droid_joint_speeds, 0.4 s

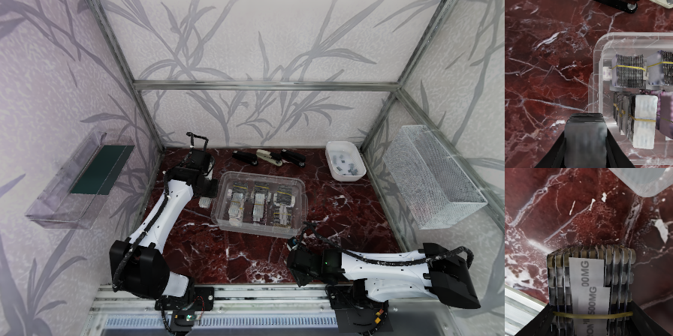R joints 73 70 30 -38 12 42, 91 -114 20, 26 15 -96, 50 -87 0, 63. L joints -12 83 75 -57 -3 -5, 337 236 186, 43 -6 -90, -13 -99 0, 37. Camera -120 76 883, 63 -1 -77, -1 -100 1

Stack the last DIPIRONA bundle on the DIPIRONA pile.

[0.00, -0.02, 0.08, -0.15, -0.01, 0.00, 0.76, 0.00, 0.00, 0.00, 0.00, 0.00, 0.00, 0.75]
